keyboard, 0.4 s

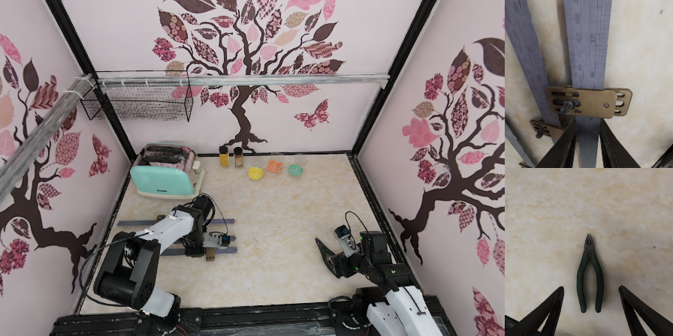R 317 815 321, -24 82 52, 91 0 42, 74. L -179 860 356, 1 100 -1, 5 -1 -100, 27. Camera 889, 1 74 67, 100 -2 0

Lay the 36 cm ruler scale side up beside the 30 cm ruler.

L> f1 s1 x27
